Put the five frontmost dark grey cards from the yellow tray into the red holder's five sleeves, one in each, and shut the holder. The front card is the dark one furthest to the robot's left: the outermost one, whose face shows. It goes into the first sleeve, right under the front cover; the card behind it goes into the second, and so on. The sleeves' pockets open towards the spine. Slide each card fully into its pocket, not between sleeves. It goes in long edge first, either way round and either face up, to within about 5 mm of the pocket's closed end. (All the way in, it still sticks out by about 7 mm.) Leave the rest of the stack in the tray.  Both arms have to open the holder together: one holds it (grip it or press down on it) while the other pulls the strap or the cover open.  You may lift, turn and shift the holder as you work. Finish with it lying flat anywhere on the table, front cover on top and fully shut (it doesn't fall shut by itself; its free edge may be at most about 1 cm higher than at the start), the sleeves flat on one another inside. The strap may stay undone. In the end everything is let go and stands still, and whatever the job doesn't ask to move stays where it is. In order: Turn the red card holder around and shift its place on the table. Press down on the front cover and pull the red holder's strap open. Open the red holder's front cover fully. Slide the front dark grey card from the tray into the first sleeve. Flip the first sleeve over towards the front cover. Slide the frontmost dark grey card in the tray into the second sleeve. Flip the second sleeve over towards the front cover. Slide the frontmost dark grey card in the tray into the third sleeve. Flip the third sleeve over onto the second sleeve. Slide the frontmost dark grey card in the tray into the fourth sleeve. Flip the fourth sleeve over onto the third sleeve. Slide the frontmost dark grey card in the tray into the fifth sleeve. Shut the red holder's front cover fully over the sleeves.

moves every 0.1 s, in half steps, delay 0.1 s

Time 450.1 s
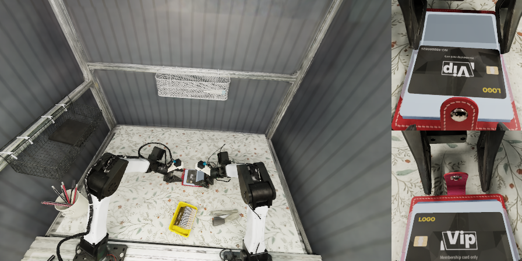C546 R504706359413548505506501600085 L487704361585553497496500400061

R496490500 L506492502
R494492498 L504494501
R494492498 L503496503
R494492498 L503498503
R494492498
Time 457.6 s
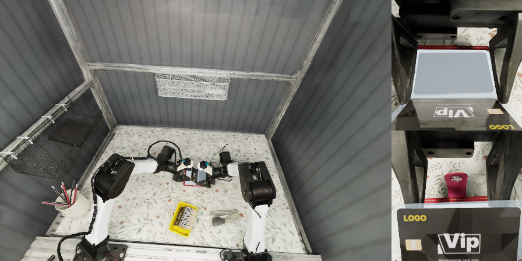C546 R506706359411546504504500600085 L500700360586550493492500400061

L491502507
L491502505
L491502505
L491502505
L494502504
L495502502
L496502500
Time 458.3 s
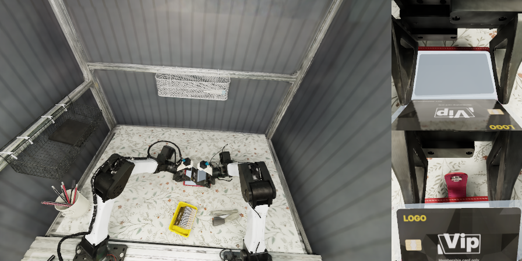C546 R506706359411546504504500600085 L500700360587550494492501400061

L496504500
L497504501
L497504501
L497504501
L498504499
L498504499
L498504499
L498504499
R502500501499502497514 L498504499
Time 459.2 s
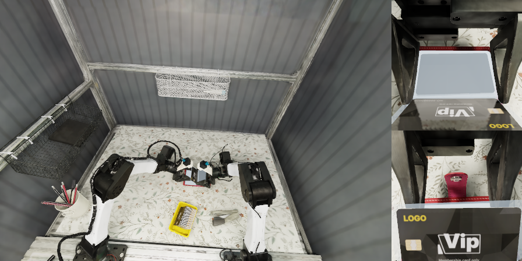C546 R506706359411546504504500600085 L500699360586550495493502400061

R502500501501502498511 L498504499
R502500501500500500507 L498504499
L498506499
L498506499
L498506499
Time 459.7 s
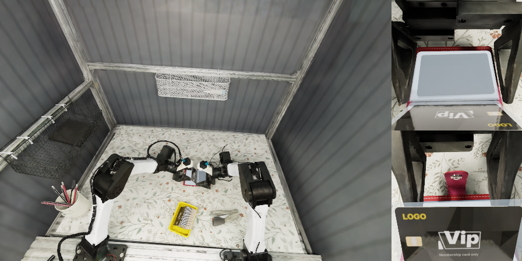C546 R506707359412547504505501600095 L500699360586550495493502400061

L498506499
L498506499
R507494498 L498506499
R513492499 L498506499
R522488498 L500502500499500504500
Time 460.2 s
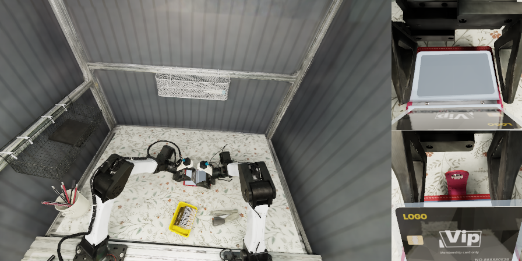C546 R506707359412547504505501600095 L500699360586550495493502400061

R526484499 L504500501500500506500
R539474500501500492500 L506496500499498508500
R541466499501500486500 L509490504501500509500
R540462496501500481500 L512488503502500507500
R537462498504500480500 L512486503502500505500
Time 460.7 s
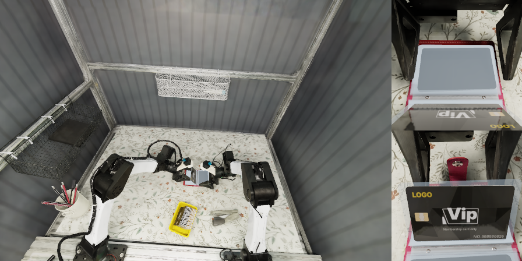C546 R511705358413550503504502600095 L499700361585553496494501400061

R533468498503500482500 L512488498
R529476496500502483500 L512486498
R527478496500502485500 L513484499504502501500
R527476498501502486500 L513482501
R527474502503500486500 L514480501504502501500
